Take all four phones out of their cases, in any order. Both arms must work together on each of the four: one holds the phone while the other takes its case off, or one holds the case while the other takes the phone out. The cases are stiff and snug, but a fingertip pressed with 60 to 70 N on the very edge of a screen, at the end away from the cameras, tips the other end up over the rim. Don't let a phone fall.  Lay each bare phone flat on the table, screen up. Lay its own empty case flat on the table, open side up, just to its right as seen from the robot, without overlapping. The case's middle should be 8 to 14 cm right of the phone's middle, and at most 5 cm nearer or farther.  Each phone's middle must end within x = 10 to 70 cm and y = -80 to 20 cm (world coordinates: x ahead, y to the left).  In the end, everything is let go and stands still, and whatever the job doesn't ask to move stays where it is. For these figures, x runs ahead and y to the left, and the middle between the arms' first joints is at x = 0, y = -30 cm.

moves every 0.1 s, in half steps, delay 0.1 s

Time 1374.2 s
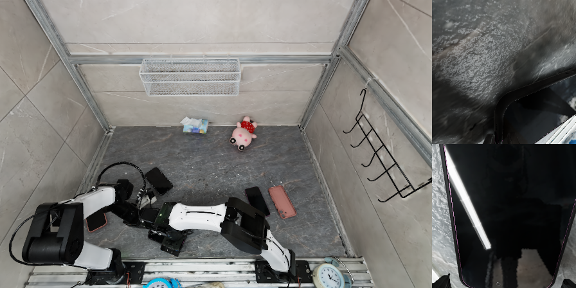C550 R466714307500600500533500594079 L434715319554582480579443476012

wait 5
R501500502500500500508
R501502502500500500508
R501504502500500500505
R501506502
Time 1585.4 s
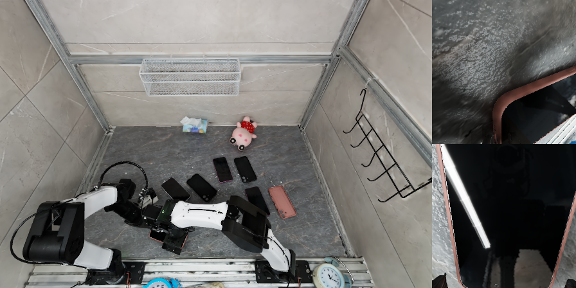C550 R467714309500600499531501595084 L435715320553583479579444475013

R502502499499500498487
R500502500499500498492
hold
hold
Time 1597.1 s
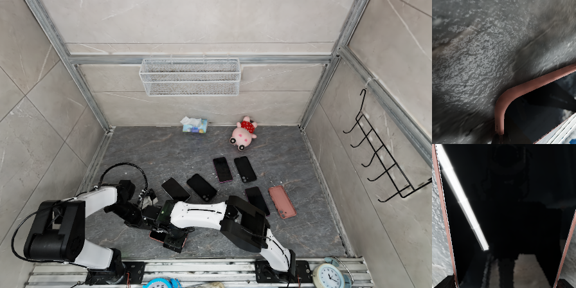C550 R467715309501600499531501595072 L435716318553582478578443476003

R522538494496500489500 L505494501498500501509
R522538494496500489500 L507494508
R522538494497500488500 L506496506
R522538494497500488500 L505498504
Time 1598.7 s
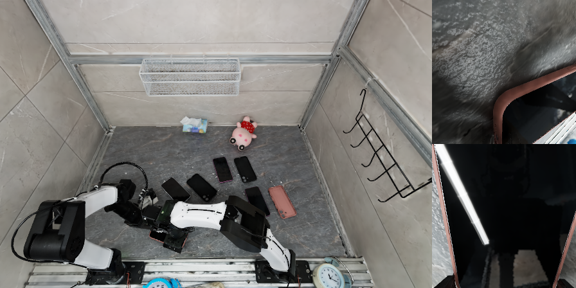C550 R467715309501600499531501595072 L435716319553582478579443477013

R522538494496500489500 L502504496500502500500
R522538494497500488500 L506506494498504501500
R522538494497500488500 L505506493
R522538494497500488500 L502508492494502501500
R522538494496500489500 L498510489493500500500
R522538494496500489500 L501512486491502501500
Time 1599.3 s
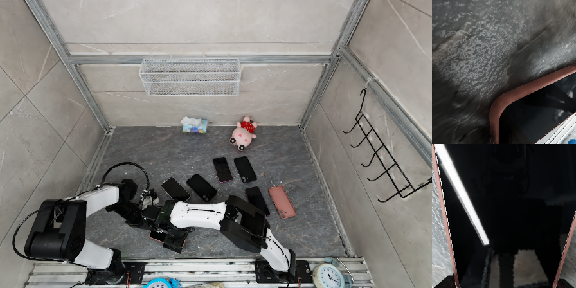C550 R467715309501600499531501595072 L436716318552582476578443476013

R522538494497500488500 L502512476491502501500
R522538494497500488500 L501516467487504501500
R522538494497500488500 L501518469489504502500
R522538494497500488500 L500520472492504502500
R522538494497500488500 L499528475495506503500
R522538494497500488500 L498534476496506505500
R522538494497500488500 L497538479499508505500
R522538494497500488500 L497544479500508507500
R522538494497500488500 L496550481501508509500
R522538494497500488500 L494554482503510510500
R522538494497500488500 L494556485503510510500
R522538494497500488500 L494552490506510510500
R522538494497500488500 L495550491508510509500
R522538494497500488500 L495550491508510509500
R522538494497500488500 L495550491508510509500
R522538494497500488500 L495550491508510509500
R522538494497500488500 L495550491508510509500
R522538494497500488500 L495552491506510510500
R522538494497500488500 L494552490506510510500
R522538494497500488500 L495550491508510509494
R522538494497500488500 L495550491508510509494
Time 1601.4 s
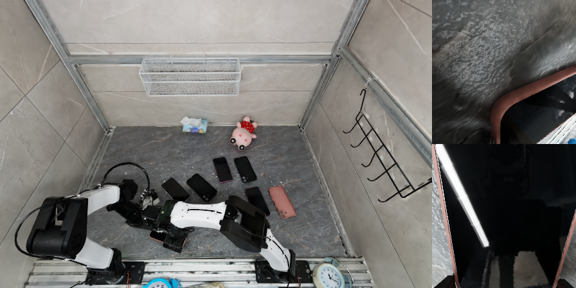C550 R467715309501600499531501595072 L436717318552582475578443476013

R522538494497500488500 L493550492508510509495
R522538494497500488500 L495550491506510510490
R522538494497500488500 L495550491508510509490
R522538494497500488500 L495550491508510509490
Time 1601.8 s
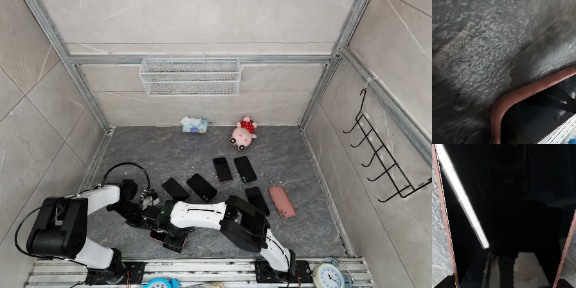C550 R467715309501600499531501595072 L436717318552582475579443476012

R522538494497500488500 L494550490506510510504
R522538494497500488500 L495550491506510510500
R522538494497500488500 L495550491508510509500
R522538494497500488500 L494550490506510510490
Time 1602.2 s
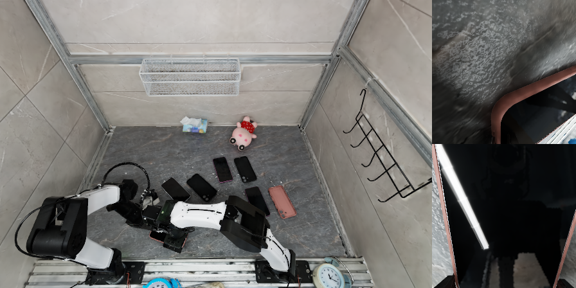C550 R467715309501600499531501595072 L436717318552582475579443476012

R522538494497500488500 L495550491508510509490
R522538494497500488500 L495550491508510509504
R522538494497500488500 L495550491508510509500
R522538494497500488500 L495552491506510510500
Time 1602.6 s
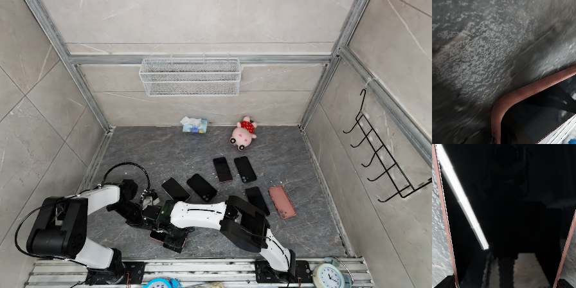C550 R467715309501600499531501595072 L436717318552582475579443476012

R522538494497500488500 L492554491506510510500
R522538494497500488500 L493554492508510509500
R522538494497500488500 L493554492508510509500
R522538494497500488500 L493554492508510509500
R522538494497500488500 L493554492506510510500
R522538494497500488500 L493554492508510509500
R522538494497500488500 L493554492508510509500
R522538494497500488500 L493554492506510510500
R522538494497500488500 L493554492506510510500
R522538494497500488500 L493554492506510510490
R522538494497500488500 L494554490506510510490
R522538494497500488500 L494554490506510510490
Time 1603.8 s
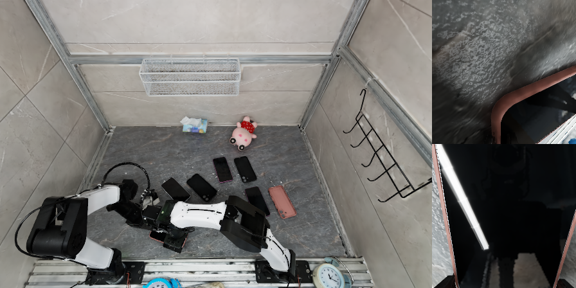C550 R467715309501600499531501595072 L436717318552582475578443476012

R522538494497500488500 L492554491508510509490
R522538494497500488500 L493554492508510509490
R522538494497500488500 L493554492506510510490
R522538494497500488500 L493554492506510510490
R522538494497500488500 L493554492506510510490
R522538494497500488500 L494554490506510510490
R522538494497500488500 L494554490506510510490
R522538494497500488500 L492554491506510510490
R522538494497500488500 L493554492506510510490
R522538494497500488500 L493554492508510509490
R522538494497500488500 L493554492506510510490
R522538494497500488500 L493554492506510510490
R522538494497500488500 L493554492506510510490
R522538494497500488500 L494554490506510510490
R522538494497500488500 L494554490506510510490
R522538494497500488500 L488550491507508512490
R522538494497500488500 L483548494506508515490
R522538494497500488500 L484548493506508515490
R522538494497500488500 L483550491506508515490
R522538494497500488500 L486550487504508514490
R522538494497500488500 L486550487504508514490
R522538494497500488500 L484552488504508514490
R522538494497500488500 L485552486504508514490
R522538494497500488500 L485552486504508514490
R522538494497500488500 L486550487504508514490
R522538494497500488500 L484550488504508514490
R522538494497500488500 L484552488504508514490
R522538494497500488500 L485552486504508514490
R522538494497500488500 L485552486504508514490
R522538494497500488500 L486550487504508514490
R522538494497500488500 L484550488504508514490
R522538494497500488500 L484550488504508514490
R522538494497500488500 L485552486504508514490
R522538494497500488500 L485552486504508514490
R522538494497500488500 L485552486504508514490
R522538494497500488500 L482548490505506516490
R522538494497500488500 L481546491503506517490
R522538494497500488500 L480546489503506517490
R522538494497500488500 L479548487503506517490
R522538494497500488500 L479548487503506517490
R522538494497500488500 L479546487503506517490
R522538494497500488500 L480548486503506517490
R522538494497500488500 L480548486503506517490
R522538494497500488500 L479548487503506517490
R522538494497500488500 L480548486503506517490
R522538494497500488500 L480548486503506517490
R522538494497500488500 L480548486503506517490
R522538494497500488500 L480548486503506517490
R522538494497500488500 L480548486503506517490
R522538494497500488500 L479548487503506517490
R522538494497500488500 L480548486503506517490
R522538494497500488500 L480548486503506517490
R522538494497500488500 L480548486503506517490
R522538494497500488500 L480548486503506517490
R522538494497500488500 L479548487503506517490
R522538494497500488500 L480548486502506515490
R522538494497500488500 L480548486502506515490
R522538494497500488500 L480548486501506518491
R522538494497500488500 L480548486501506518491
R522538494497500488500 L480548486500506516491
R522538494497500488500 L480548486502506515491
R522538494497500488500 L479548487503506517491
R522538494497500488500 L480548486501506518491
R522538494497500488500 L480548486500506516491
R522538494497500488500 L480548486500506516491
R522538494497500488500 L480546486503506517491
R522538494497500488500 L480546489503506517491
R522538494497500488500 L480548486500506516491
R522538494497500488500 L479542487500506516491
R522538494497500488500 L477538488500504516491
R522538494497500488500 L477538488500504516491
R522538494497500488500 L477538488500504516491
R522538494497500488500 L477538488500504516491
R522538494497500488500 L477538488500504516491
R522538494497500488500 L477538488500504516491
R522538494497500488500 L477538488500504516491
R522538494497500488500 L477538488500504516491
R522538494497500488500 L477538488500504516491
R522538494497500488500 L477538488500504516491
R522538494497500488500 L477538488500504516491
R522538494497500488500 L477538488500504516491
R522538494497500488500 L477538488500504516491
R522538494497500488500 L477538488500504516491
R522538494497500488500 L477538488500504516491
R522538494497500488500 L479538487500504516491
R522538494497500488500 L477538488500504516491
R522538494497500488500 L477538488500504516491
R522538494497500488500 L477538488500504516491
R522538494497500488500 L475540489500506512491
R522538494497500488500 L474542492498506508491
R522538494497500488500 L473544493499508505491
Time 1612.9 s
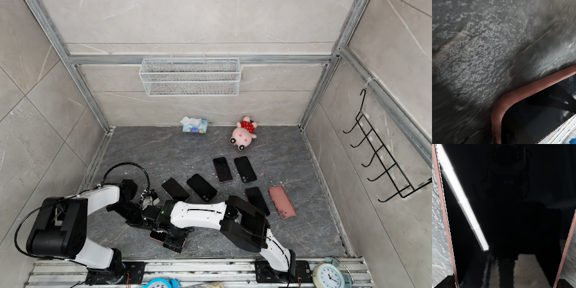C550 R467715309501600499531501595072 L436717318553581475577441476010

R522538494497500488500 L474548495499508503491
R522538494497500488500 L474548495502508508492
R522538494497500488500 L474546495504510511492
R522538494497500488500 L474548495506510518504
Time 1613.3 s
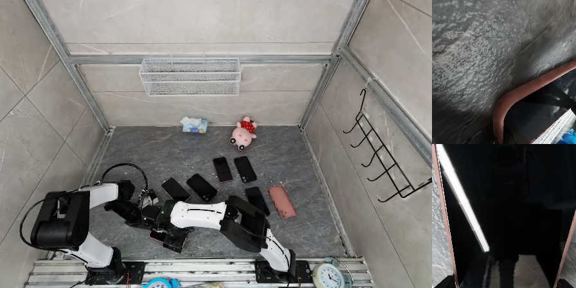C550 R467715309501600499531501595072 L435717319559577473574436478007

R522538494497500488500 L475548494506510518500
R522538494497500488500 L475548494506508518500
R522538494497500488500 L475548494506508518500
R522538494497500488500 L475548494506508518500
R522538494497500488500 L475548494506510518500
R522538494497500488500 L475548494507510519500
R522538494497500488500 L475548494507510519500
R522538494497500488500 L475548494507508519500
R522538494497500488500 L475548494507508519500
R522538494497500488500 L475548494507508519500
R522538494497500488500 L481550491505510516500
R522538494497500488500 L488550488505510513500
R522538494497500488500 L488550488504510511500
R522538494497500488500 L488550488504510511500
R522538494497500488500 L487550486504510511500
R522538494497500488500 L487550486505510513500
R522538494497500488500 L487550486505510513500
R522538494497500488500 L487550486505510513500
R522538494497500488500 L488550488505510513500
R522538494497500488500 L488550488505510513500
R522538494497500488500 L487550486504510511500
R522538494497500488500 L488550488504510511490
R522538494497500488500 L488550488504510511495
R522538494497500488500 L487550486505510513496
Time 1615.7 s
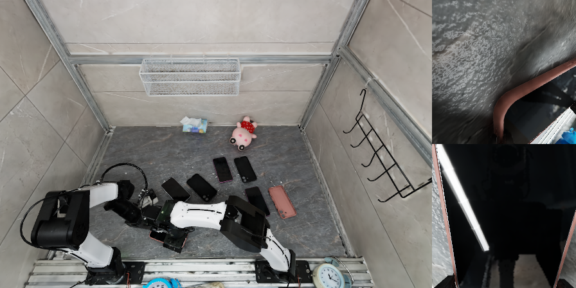C550 R467715309501600499531501595072 L435717319559576473573436478005

R522538494497500488500 L487550486505510513496
R522538494497500488500 L487552486505510513496
R522538494497500488500 L488550488505510513496
R522538494497500488500 L488550488505510513496
R522538494497500488500 L488550488505510513496
R522538494497500488500 L487550486505510513496
R522538494497500488500 L487550486505510513496
R522538494497500488500 L487550486505510513496
R522538494497500488500 L488550488505508513496
R522538494497500488500 L488550488504508511496
R522538494497500488500 L488550488504510511496
R522538494497500488500 L488550488505510513496
R522538494497500488500 L487550486505510513496
R522538494497500488500 L487550486505510513496
R522538494497500488500 L487550486505510513496
R522538494497500488500 L487550486505510513496
R522538494497500488500 L488550488505508513496
R522538494497500488500 L488550488505508513496
R522538494497500488500 L488550488505508513496
R522538494497500488500 L488550488505510513496
R522538494497500488500 L488552488506508515496
R522538494497500488500 L489552490507508519496
R522538494497500488500 L489552490509508523496
R522538494497500488500 L490552494511508523496
R522538494497500488500 L490554494510508522496
R522538494497500488500 L489554493508508518497
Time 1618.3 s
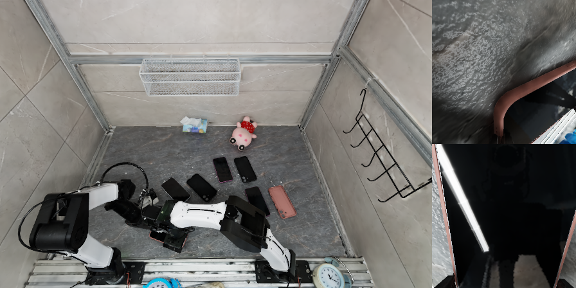C550 R467715309501600499531501595072 L435716319555579474576439476005

R522538494497500488500 L489554493507508517497
R522538494497500488500 L490554494508508514497
R522538494497500488500 L490554494508508514497
R522538494497500488500 L490554494508508514497
R522538494497500488500 L490554494508508514497
R522538494497500488500 L490554494508508514497
R522538494497500488500 L490554494508508514497
R522538494497500488500 L491554493508508514497
R522538494497500488500 L491554493508508514497
R522538494497500488500 L490554494508508514497
R522538494497500488500 L490554494508508514497
R522538494497500488500 L491554493508508514497
R522538494497500488500 L490554494508508514497
R522538494497500488500 L490554494508508514497
R522538494497500488500 L490554494508508514497
R522538494497500488500 L490554494508508514497
R527546491496500486500 L491554493508508514497
R530552492495500484500 L491554493508508514497
R533558490494500482500 L490554494508508514497
R533558490494500482500 L490554494508508514497
R536562490495500480500 L490554494508508514497
R540568488494500478500 L490554494508508514497
R541572487494500478500 L491554493508508514497
R546576487493500476500 L490554494508508514497
R546576487493500476500 L490554494508508514497
R544576488493500476500 L491554493507508512497
R544576488493500476500 L491554493507508512497
R544576488493500476500 L491554493508508514497
R544576488493500476500 L490554494506508515497
R544576488493500476500 L489554493506508515497
R546576487493500476500 L490554494507508512497
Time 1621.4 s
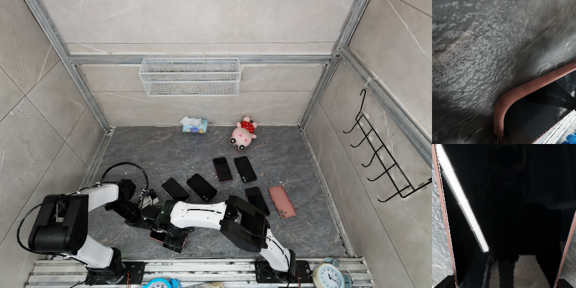C550 R467715309501600499531501595072 L435716319555580474576440476004

R544576488493500476500 L491554493507508512497
R549586485493500472500 L491554493508508514497
R555594484492500470500 L490554494508508514497
R562602483490500467500 L490554494506508515497
R563608482490500464500 L491554493507508512497
R563610482490500464500 L490554494507508512497
R563610482491500466500 L490554494507508512497
R565614480490500464500 L490554494508508514497
R570618480490500464500 L490552494508508514497
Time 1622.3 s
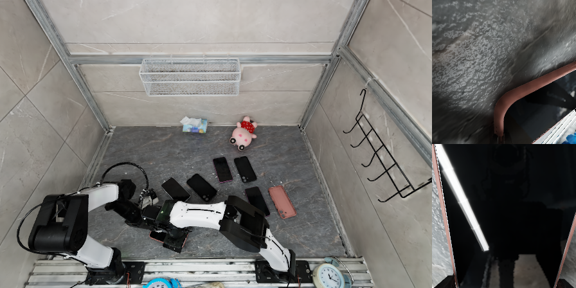C550 R467715309501600498531501595072 L435716319555580474576440476004

R571622479489500462500 L490554494508508514497
R573620478489500462500 L491554493507508512497
R573620478489500462500 L491554493507508512497
R571618479489500462500 L491554493508508514497
R571618479489500462500 L490554494506508515497
R571618479489500462500 L490554494506508515497
R571618479489500462500 L490554494507508512498
R571618479489500462500 L490554492507508512497
R571618479489500462500 L491554493507508512497
R571618479489500462500 L490552494508508514498
R573618478491500466500 L490554494506508515497
R573618478492500470500 L490554494506508515497
R573618478493500472500 L490554494507508512498
R572618481494500474500 L490554492507508512498
R571618479492500470500 L490554492507508512498
R573618478491500468500 L490552494508508514498
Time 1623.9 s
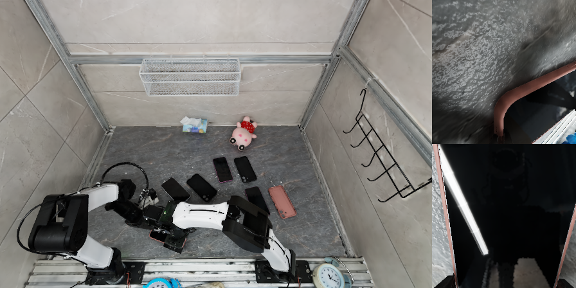C550 R467715309497600500531501595072 L435716319555580474576440476004

R573618478491500466500 L490554494506508515498
R573618478491500466500 L490554494506508515498
R573618478490500464500 L491554493507508512498
R572618481490502464500 L490554492507508512498
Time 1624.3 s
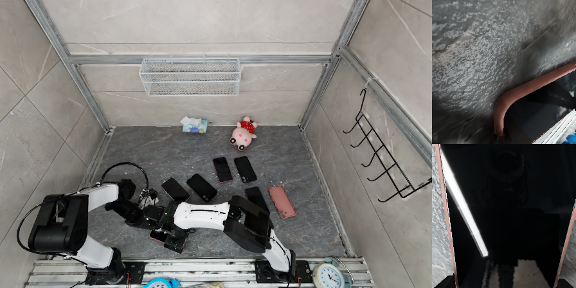C550 R467715309496600500531501595072 L435716319555580474576440476004

R572618481490502464500 L491554493507508512498
R571618479490500464500 L490554494508508514498
R573618478488500460500 L490554494506508515498
R573618478489500458500 L490554494506508515498
R573618478488500456500 L491554493507508512498
R573618478487500454500 L490554492507508512498
R574618480488500456500 L491554493507508512498
R573618478489500458500 L490554494506508515498
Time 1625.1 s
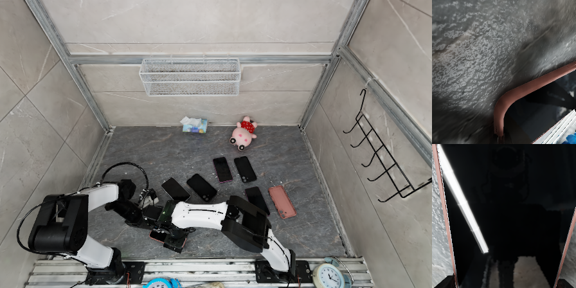C550 R467715309500600499531501595072 L435716319555580474576440476004

R573618478488500460500 L490554494506508515498
R573618478489500462500 L490554494508508514498
R572618481489500462500 L490554492507508512498
R573618478489500462500 L491554493507508512498
R571618479489500462500 L490554494507508512498
R571618479489500462500 L490554494508508514498
R573618478489500462500 L493540495506506510514
R573618478489500462500 L495528496504504507508
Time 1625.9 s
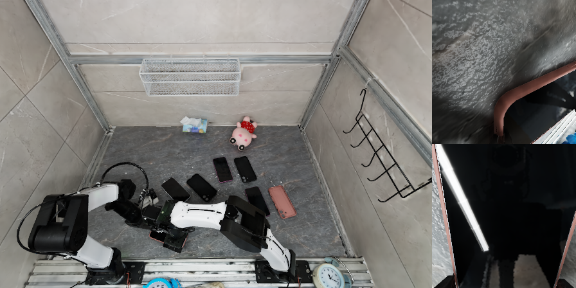C550 R467716309501600499531501595072 L435716319555580474576440476005

R573616478489500462500 L498514497502502503500
R573616478489500462500 L499500494498500501500
R572616481491500461500 L496496493
R572616481491500461500 L493492495
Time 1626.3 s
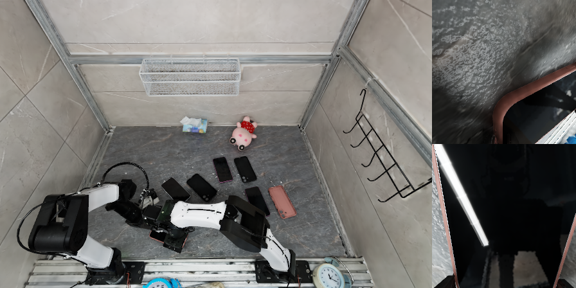C550 R467716309501600498532502595072 L436717319555580475576440476012

R572616481491500461500 L494490501503498501500
R572616481492500463500 L494488506507496500500
R572616481492500463500 L496488509509494499500
R572616481492500463500 L496492505507494500500
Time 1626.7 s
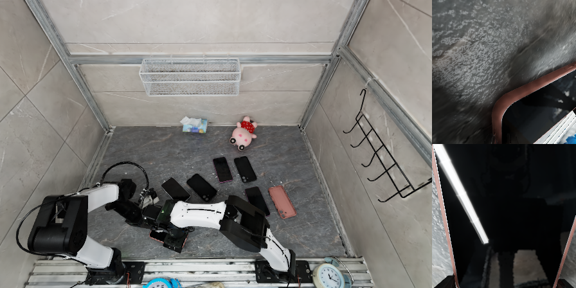C550 R467716309501600498532502595072 L436715320555580477576440475012

R573616483492500463500 L495498499
R573616483492500463500 L495502496
R573616483492500463500 L496502493
R572616481492500463500 L496502493
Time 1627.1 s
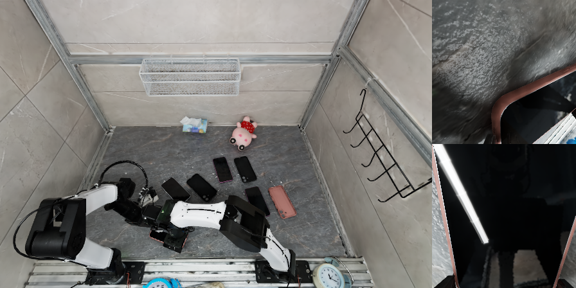C550 R467716309501600498532502595072 L435715321555581479577441474012

R572616481492500463500 L497502490
R572616481492500463500 L497502490
R573616483492500463500 L497502490
R573616483492500463500 L496502493
R573616483492500463500 L498500497
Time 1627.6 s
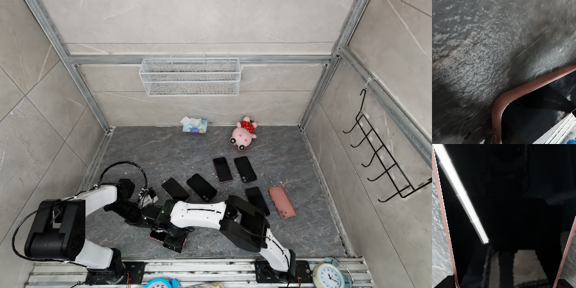C550 R467716309501600498532502595072 L435715320555581479577441475012

R572616481491500461500
R572616481492500463500
R572616481492500463500
R572616481492500463500
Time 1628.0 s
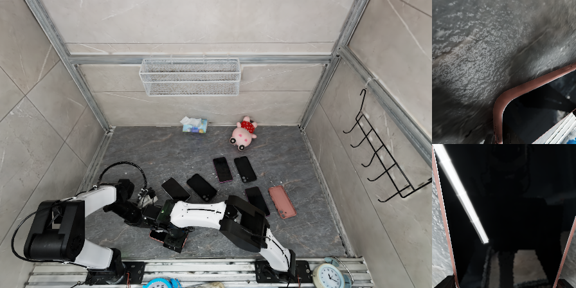C550 R467716309501600498532502595072 L435715320555581479577441476012

R572616481492500463500
R573616483492500463500 L502504496497502499500
R573616483492500463500 L505506493496504500500
R573616483492500463500 L506508490493504500500
R572616481492500463500 L505510488493504500500
R572616481492500463500 L504512486490504499500
R572616481492500463500 L504514484490504499500
R573616483492500463500 L506514478488506500500
R573616483492500463500 L508516470488506500500
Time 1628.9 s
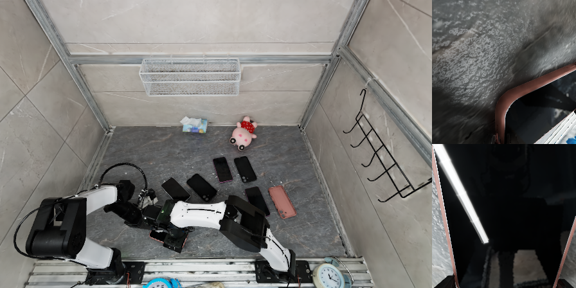C550 R467716309501600498532502595072 L435716319555580477577440477012

R573616483492500463500 L505516474489508502500
R572616481492500463500 L505520476491508501500
R572616481492500463500 L501526478493508504500
R573616483492500463500 L501532481496510505500
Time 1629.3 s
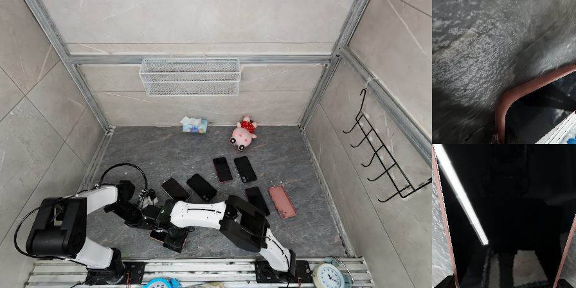C550 R467716309501600498532502595072 L435717319555580477577440477012

R573616483492500463500 L500538484497510506500
R573616483492500463500 L498542485501512509500
R572616481492500463500 L496548486501512509500
R572616481492500463500 L495552487503514512500
R572616481492500463500 L495552491504514511500
R573616483492500463500 L494552494504514511500
R573616483492500463500 L494552494504514511500
R573616483492500463500 L494550494505514513500
R572616481492500463500 L495548496507514512500
R572616481492500463500 L495548496507514512500
R572616481492500463500 L494550494505514513500
R573616483492500463500 L494550494504512511500
R573616483492500463500 L494550494504512511500
R573616483492500463500 L514530492503510498500
R572616481492500463500 L532510491500508484500
R572616481492500463500 L532512491500508484500
R572616481492500463500 L530516487499508487500
R573616483492500463500 L500500500500500500500
R573616483492500463500 L500500500500500500500
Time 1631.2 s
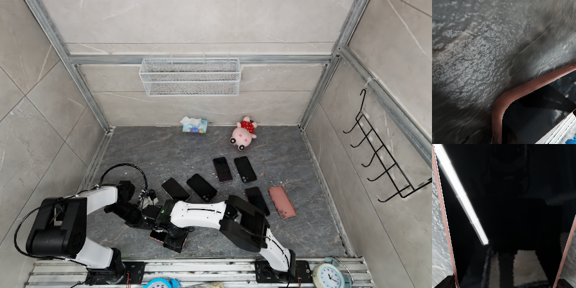C550 R467716309501600498532502595072 L436717319557579477576439477012

R573616483492500463500 L499498498
R572616481492500463500 L501500497
R572616481492500463500
R572616481492500463500
R573616483492500463500
R573616483492500463500 L501502497
R573616483492500463500 L501502497
R572616481492500463500 L500506493496502500500
R572616481492500463500 L502508487493502500500
R572616481492500463500 L502512480489502502500
R573616483492500463500 L502514471487504501500
R573616483492500463500 L501518474488504503500
R573616483492500463500 L499522475490504503500
R573616483492500463500 L497530479492506507500
R572616481492500463500 L493536481496508509500
R572616481492500463500 L491540484497508511500
R572616481492500463500 L489546485498508513500
R573616483492500463500 L487550486499510514500
R573616483492500463500 L484554488503510517500
R573616483492500463500 L484558493504512519500
R572616481492500463500 L484556496506512518500
R572616481492500463500 L484556496506512518500
R572616481492500463500 L485554497507512517500
R573616483492500463500 L485554497507512517500
R573616483492500463500 L485554497507512517500
R572616481492500463500 L485554497507512517500
R572616481492500463500 L485554497507512517500
R572616481492500463500 L485554497507512517500
R573616483492500463500 L485554497507512517500
R573616483492500463500 L485554497507512517500
R573616483492500463500 L485554497507512517500
R572616481492500463500 L485554497507512517500
R572616481492500463500 L485554497507512517495
R572616481492500463500 L485554497507512517500
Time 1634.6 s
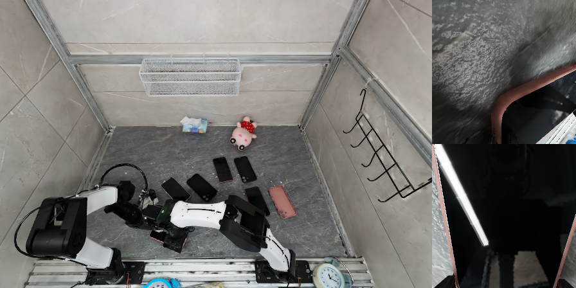C550 R467716309501600497532502595072 L436717319557579478576439477012

R573616483492500463500 L485554497507510517500
R573616483492500463500 L485554497506510518490
R572616481492500463500 L485554497506510518490
R572616481492500463500 L485554497506510518504
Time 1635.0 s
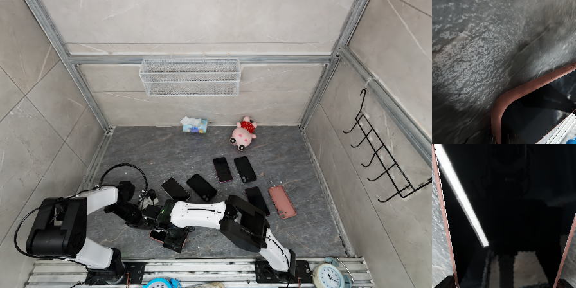C550 R467716309501600497532502595072 L436717319557579478576439476011

R572616481492500463500 L485554497506510518500
R573616483492500463500 L485554497506510518500
R573616483492500463500 L485554497506510518500
R573616483492500463500 L485554497506510518500
R572616481492500463500 L485554497506510518490
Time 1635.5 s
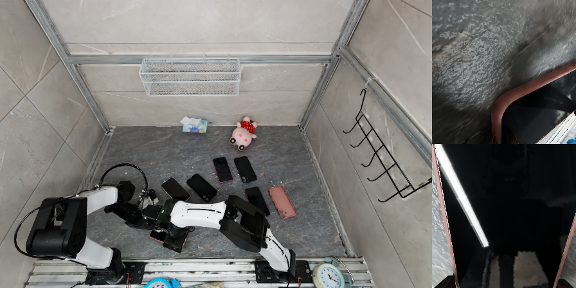C550 R467716309501600497532502595072 L436717319557579478576439476011

R572616481492500463500 L485554497506510518491
R572616481492500463500 L485554497506510518491
R573616483492500463500 L485554497506510518491
R573616483492500463500 L485554497506510518491
R573616483492500463500 L485554497506510518491
R572616481492500463500 L485554497506510518491
R572616481492500463500 L485554497506510518492
R572616481492500463500 L485554497506510518492
R572616481492500463500 L485554497506510518492
R573616483492500463500 L485554497506510518492
R573616483492500463500 L485554497506510518492
R573616483492500463500 L485554497506510518492
R572616481492500463500 L483554498505510516492
R572616481492500463500 L482556501506510515492
R572616481492500463500 L480556502506510515492
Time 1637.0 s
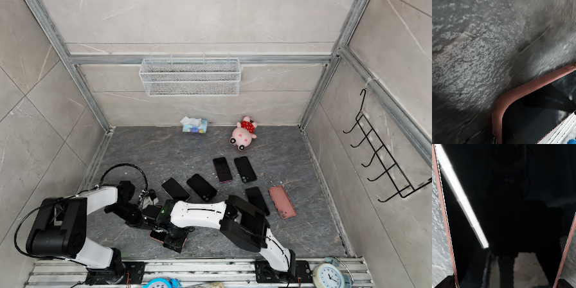C550 R467716309501600498532502595072 L436717319557579478576439476010

R573616483492500463500 L479558503505510513492
R573616483492500463500 L479558503506510515492
R573616483492500463500 L479558503507512517492
R572616481492500463500 L479558503508510518492
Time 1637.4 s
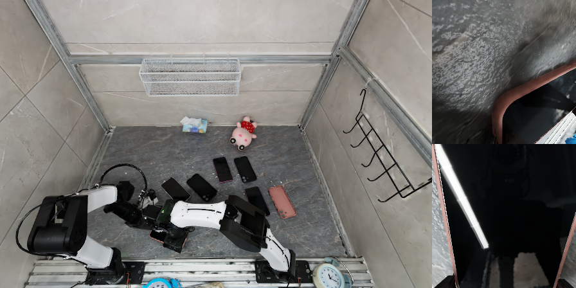C550 R467716309501600498532502595072 L436717319559578477574437476009

R572616481492500463500 L479558503508510518492
R572616481492500463500 L480558502508510518492
R572616481492500463500 L479558503508510518492
R572616481492500463500 L479558503508510518493
R573616483492500463500 L480558502508510518493
R573616483492500463500 L480558502508510518493
R572616481491500461500 L480558502509510520493
R572616481492500463500 L480558502509510520493
R572616481492500463500 L480558502509510520493
R572618481491500461500 L480560502507510519493
R572616481492500463500 L480560502507510519493
R572616481492500463500 L480558502507510519493
R564596483492500467500 L480558502509510520493
R557576487495500475500 L480558502509510520493
R549558488495500480500 L480558502508510521494
R542546489497500483500 L480560502507510519494
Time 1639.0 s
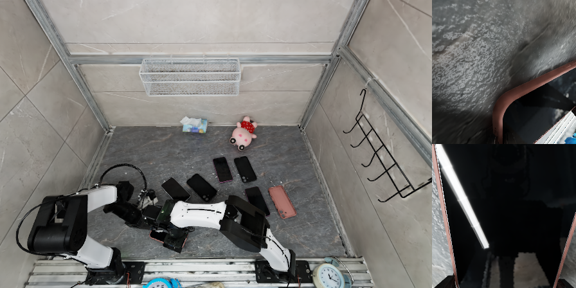C550 R467716309500600498532502595072 L435717319559577477574437476008

R533528490497500488500 L480560502507510519494
R525508492500500493500 L480558502507510519494
R525512492499500491500 L480558502507510519494
R526514494499500491500 L480558502507510519494
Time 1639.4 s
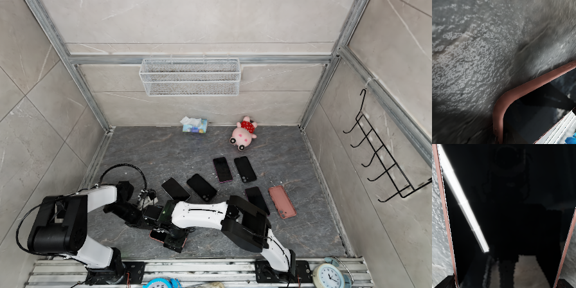C550 R467715309499600499532501595072 L435717319559577477574437476007

R526514494498500492500 L480558502508510521494
R526514494498500492500 L480558502507510519494
R525514492497500490500 L480558502507510519494
R525514492497500490500 L480558502507510519494
R525514492498500489500 L480558502507510519494
R525514492498500489500 L480558502507510519494
R519510493498500492500 L480558502508510521494
R514508496499500494500 L480558502507510519494
R510504497 L480558502507510519494
R503502498500500496500 L480558502507510519494
R498500501 L480558502508510521494
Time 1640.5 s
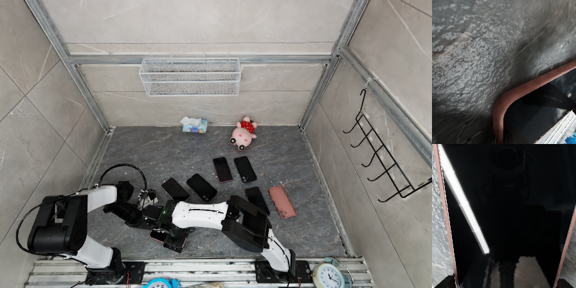C550 R467715309499600499532501595072 L435717319559577477574437476007

R498500501501500497500 L480558502508510521494
R498496501 L480558502508510521494
R500494500 L480558502508510521495
R498494501 L480558502508510521495
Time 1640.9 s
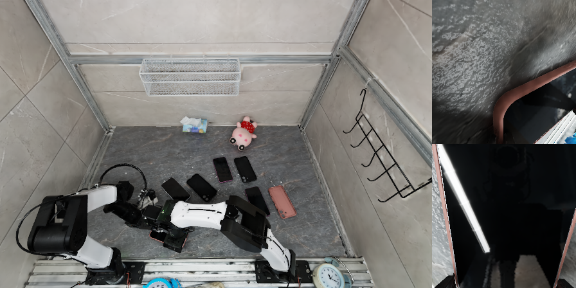C550 R467715309500600498532501595072 L435717319559577477573437476007

R498494501 L480558502508510521495
R498494501 L480558502507510519495
R498494501 L480558502508510521495
R499494503 L480558502508510521495
R501496502 L480558502508510521495
L480558502508510521495
L480560502508510521495
